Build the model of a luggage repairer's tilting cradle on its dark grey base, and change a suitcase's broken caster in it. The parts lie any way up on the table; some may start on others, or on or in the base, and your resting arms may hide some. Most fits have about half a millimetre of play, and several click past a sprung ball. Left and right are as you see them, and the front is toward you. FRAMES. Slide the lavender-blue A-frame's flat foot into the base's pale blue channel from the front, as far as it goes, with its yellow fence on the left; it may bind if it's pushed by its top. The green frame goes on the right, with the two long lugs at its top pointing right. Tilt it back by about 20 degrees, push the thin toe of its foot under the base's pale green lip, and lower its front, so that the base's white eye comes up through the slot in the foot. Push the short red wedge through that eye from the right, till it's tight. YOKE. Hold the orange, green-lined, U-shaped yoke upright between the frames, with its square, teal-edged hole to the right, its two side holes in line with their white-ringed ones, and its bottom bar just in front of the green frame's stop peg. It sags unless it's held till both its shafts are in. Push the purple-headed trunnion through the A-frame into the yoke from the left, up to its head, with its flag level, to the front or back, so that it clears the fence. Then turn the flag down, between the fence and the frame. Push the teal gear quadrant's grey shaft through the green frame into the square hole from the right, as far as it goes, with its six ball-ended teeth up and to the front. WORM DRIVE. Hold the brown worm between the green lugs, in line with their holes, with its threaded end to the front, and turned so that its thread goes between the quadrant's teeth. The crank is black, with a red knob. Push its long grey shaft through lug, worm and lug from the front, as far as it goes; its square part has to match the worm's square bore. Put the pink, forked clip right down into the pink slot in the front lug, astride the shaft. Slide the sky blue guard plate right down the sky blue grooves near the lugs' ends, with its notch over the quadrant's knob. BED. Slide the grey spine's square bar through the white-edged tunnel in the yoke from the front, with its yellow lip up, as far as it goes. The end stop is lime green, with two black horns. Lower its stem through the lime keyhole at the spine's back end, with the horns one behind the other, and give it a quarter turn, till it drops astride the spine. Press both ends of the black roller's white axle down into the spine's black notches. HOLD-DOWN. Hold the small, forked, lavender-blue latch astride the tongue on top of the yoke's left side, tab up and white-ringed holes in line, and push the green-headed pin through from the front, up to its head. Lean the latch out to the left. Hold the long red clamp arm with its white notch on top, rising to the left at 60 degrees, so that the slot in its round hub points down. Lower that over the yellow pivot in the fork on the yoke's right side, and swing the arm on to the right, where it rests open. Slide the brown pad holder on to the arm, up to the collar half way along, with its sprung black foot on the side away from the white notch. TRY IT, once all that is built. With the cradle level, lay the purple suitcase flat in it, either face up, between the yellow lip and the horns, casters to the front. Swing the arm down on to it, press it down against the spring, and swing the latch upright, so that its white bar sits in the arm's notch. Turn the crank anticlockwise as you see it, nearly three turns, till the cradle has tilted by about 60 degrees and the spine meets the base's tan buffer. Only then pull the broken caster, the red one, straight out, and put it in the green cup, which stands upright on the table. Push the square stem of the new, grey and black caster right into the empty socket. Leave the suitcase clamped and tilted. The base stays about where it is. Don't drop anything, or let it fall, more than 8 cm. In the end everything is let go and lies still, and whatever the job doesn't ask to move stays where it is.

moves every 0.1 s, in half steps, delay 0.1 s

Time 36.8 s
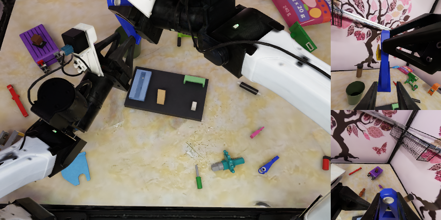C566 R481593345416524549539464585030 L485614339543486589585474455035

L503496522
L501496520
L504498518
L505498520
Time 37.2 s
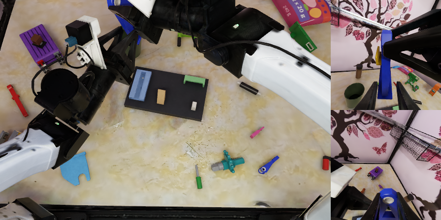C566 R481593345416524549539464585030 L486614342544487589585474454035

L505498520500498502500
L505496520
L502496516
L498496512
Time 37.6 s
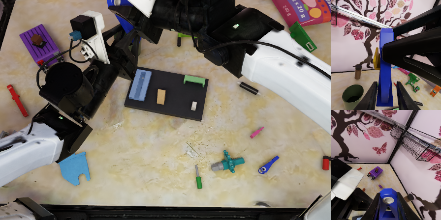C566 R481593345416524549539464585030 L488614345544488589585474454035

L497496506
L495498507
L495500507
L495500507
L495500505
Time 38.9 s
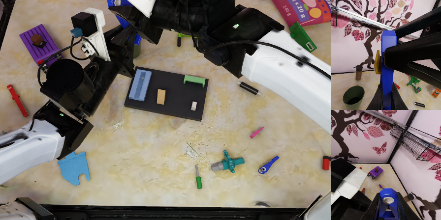C566 R481594345416524549539464585030 L487613346544488589586476454012

L500498498500500500489
L500498498500500500489
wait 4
R500498500500500502514
R500498500500498502510
R500498500500498502509
R496504501 L500494498
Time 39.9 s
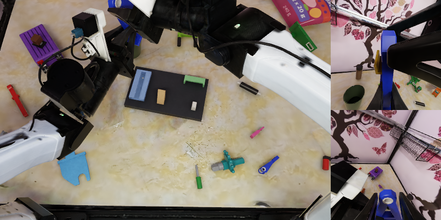C566 R481592344416523549539464585040 L488614346544489589586476455012

R497514504 L500490498
R497520504 L500490498
R497520504 L500490498
R510516497 L500490498
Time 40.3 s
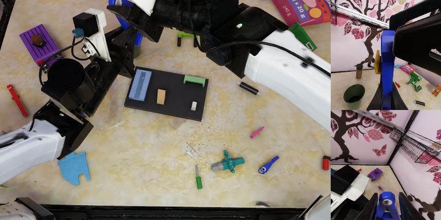C566 R481591344415522548539463585040 L488615346544490589586476455012

R521514491 L500490498
R530512486 L500490498
R526510485 L500490498
R524502485 L500492498
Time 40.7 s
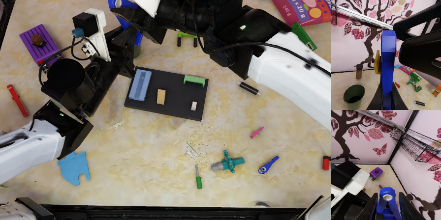C566 R483591343415522548539464585040 L488614346544489589586476455012

R522504485 L500494498
R523510487
R523512489
R523512489
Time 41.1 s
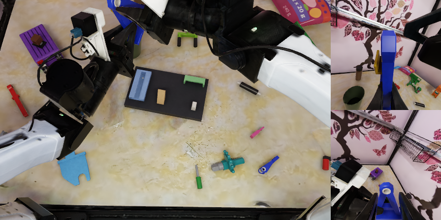C566 R486589342415521548539464585040 L487613346544488589586476454012

R523512487497500494500
R519516490495502495500
R515518492495500495500
R511526493495500493500
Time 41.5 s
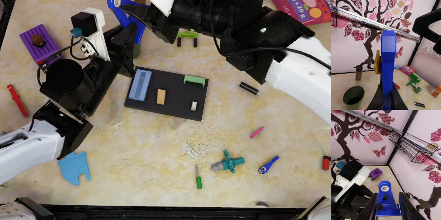C566 R488587341415519549540463584040 L487613346544488589586476454012

R509530495495500493500
R507530495493502493500
R507526495495502493500
R508518497495500495500
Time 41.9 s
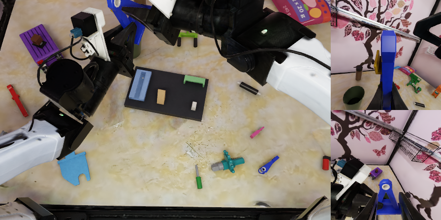C566 R488589340415521548539464585040 L487613346544488589586476454012

R506512497
R504508499
R502504500
hold
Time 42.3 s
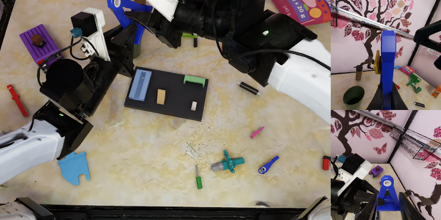C566 R489590340415523548539465585040 L487613346544488589586476454012

hold
hold
hold
R514510500499498496500 L493496489498500500490
R528522500497496490500 L487490477494498501490
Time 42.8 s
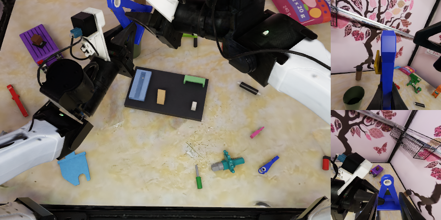C566 R489591340416524548539465585040 L487613346544488589586476454012

R551538502494496487500 L488512467490494503490
R564546500492494485500 L492544467484490504490
R556542495492494487500 L499570476479490507490
R557542491490492487500 L502594482475488509490
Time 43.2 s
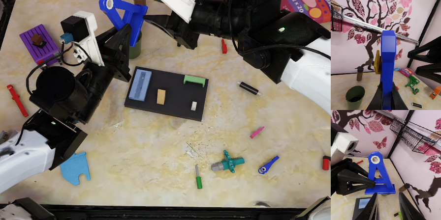C566 R498595342417530548537464586040 L486610341542487590586475456012

R558542484490492487500 L499594480475486509490
R571548485488492487500 L501598474477486509490
R551538485491492491500 L498576482481488509490
R550536481489492493500 L493578481481486509490
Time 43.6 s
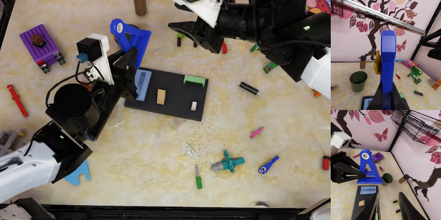C566 R509601342419537547535466587040 L487623336538498592589476462012

R553538475487492494500 L491584477481486510490
R567544471485492494500 L494604467478486515490
R552532477489494495500 L493586477481488512490
R547532472488492498500 L485582476484486514490
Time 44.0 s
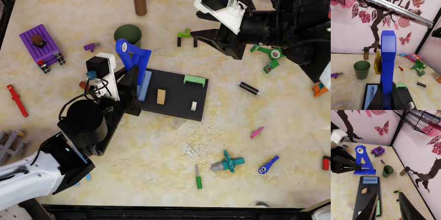C566 R520606341421541545534469589040 L487633331534506594592478468012

R550534465486490498500 L480582470486486514490
R563542460484492500500 L477596461482484518490
R548532468486494500500 L482576470486488514490
R543530458486492504500 L476568471490486513490
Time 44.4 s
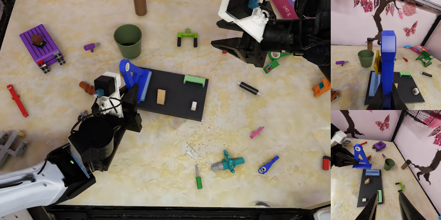C566 R531610338422545543534473590040 L486644325530515594595484473012

R544526452485492506500 L471570463490486517490
R559534444481492509500 L468582454491486521490
R543524456485494508500 L474564467492490515490
R538522451485494512500 L475554481496490513490
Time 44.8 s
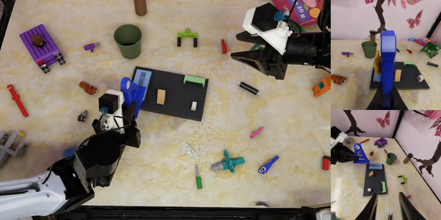C566 R541614333421546541535478591040 L483653319526520594597491476012

R539522443484494514500 L480546486497492508490
R552524433482496518500 L482554484497494508490
R536516449486496516500 L486542488497496506490
R527514444486496520500 L490536501
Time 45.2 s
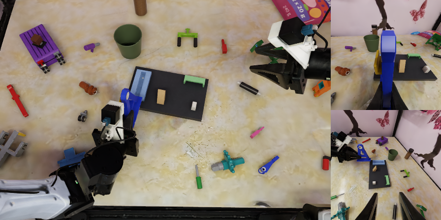C566 R550617327420544541538484591040 L481660316523523594597496477012

R525510442487498522500 L495528511500496500490
R531510440487502524500 L496532515
R518504455488500520500 L495524511
R509502459491498521500 L493518509498498500490
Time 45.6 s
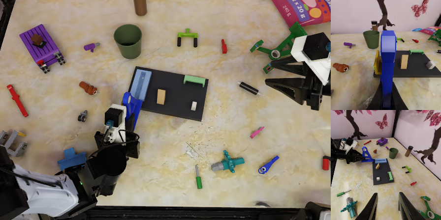C566 R557619320419540543543489590040 L481664317522524595598497478012

R508502465491500521500 L495520507496500502490
R512504464491502521500 L493528505495500507490
R508500467492502519500 L492532503493500509490
R502500471492500517500 L494530503493500509490
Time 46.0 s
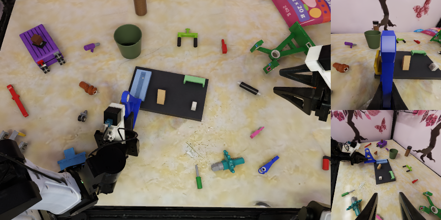C566 R560619316418536545546493589040 L480665318521524595598497479012

R501502476492500515500 L494524503495500507490
R503502479492502515500 L496520502497500506490
R506502481492504515500 L496518501497500504490
R506502481492504515500 L496516501497500504490
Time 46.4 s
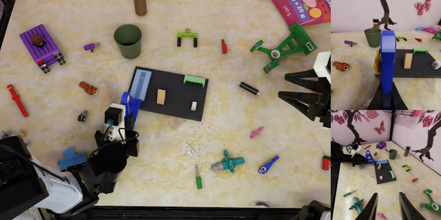C566 R563619314418533547548495587040 L480667318520525595598498480012

R500502484494500513500 L496516501497500504490
R494500487494498513500 L496516501497500504490
R491502489493496511500 L496514501497500504490
R491500491491498511500 L498510500
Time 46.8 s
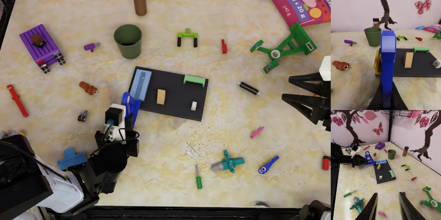C566 R564620313419532549550495586040 L480668318520526595598498480012

R493500493491498511500 L500504500
R493500493493498511500 L500504500
R493502493493498509500
R496502497493498507500
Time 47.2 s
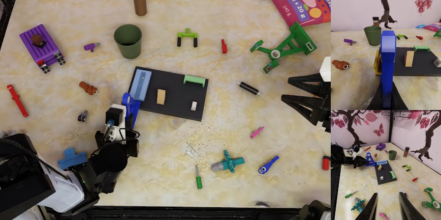C566 R563619312418530548550497587040 L479668318520526594598499480012

R498502498495500505500
hold
hold
hold
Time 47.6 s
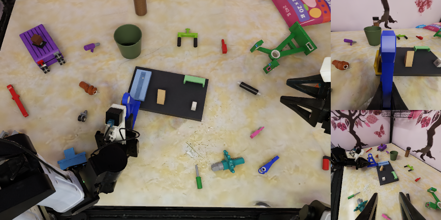C566 R563620312417529547550500587040 L479668318520526594598499480012

L502502502
L502504504
L503506506
L503506508500502500490
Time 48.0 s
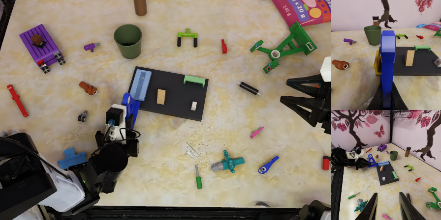C566 R563620312417529547550501587040 L479669318520527594598500480012

L503502506
L502502502
L504502499
L504502498
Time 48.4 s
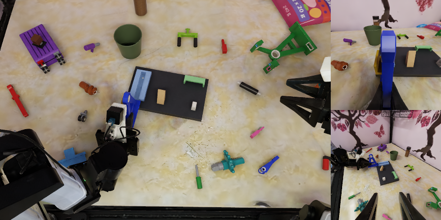C566 R563620312417529547550501587040 L479669319520527594598500480012

hold
hold
hold
L504502498
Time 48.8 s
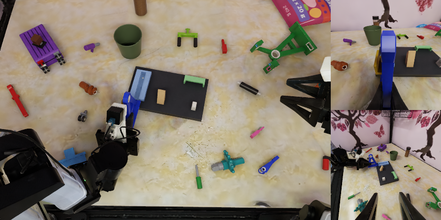C566 R563620312417529547550501587040 L480669319520526594598500480012

L505504495
L505504495
L504504498
L502504498
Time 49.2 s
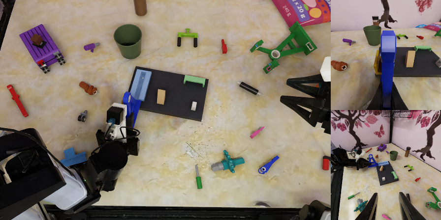C566 R563620312417529548550501587040 L480670319520526594598499479012

L502504498
L502504498
L502504498
L502504498
L502504498
L500504498
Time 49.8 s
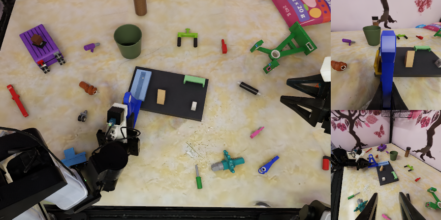C566 R563620312417529548550501587040 L480670319520526594598499479012

L498504498
L498504500
L496504501
L496504501
L496504501
L496504501
L498504500
L498504500
L498504500
L496504499
L498504498
L498504498
L498502498
L496502499
L498504498
L496504499
L494502501
L492504501
L492504501
L494506499
L494506499
L494506499
L494506499
L494506499
L494504499
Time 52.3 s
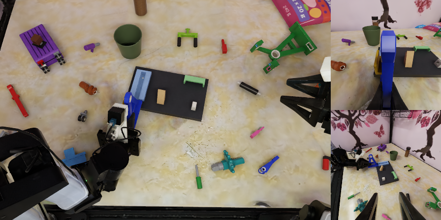C566 R563620312417529548550501587040 L480670319521526594598499479012

L494506499
L496504501
L496504499
L496504501
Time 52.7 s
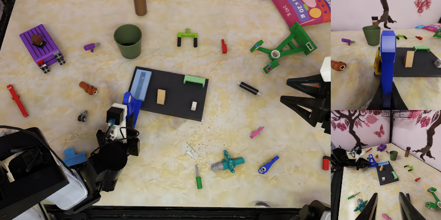C566 R563620312417529548550501587040 L480670319521526594598498479012

L496504501
L496506501
L498504498
L498504498
L498504498
L498504498
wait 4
L498504500498498502490
L498504502497498504490
L498504502
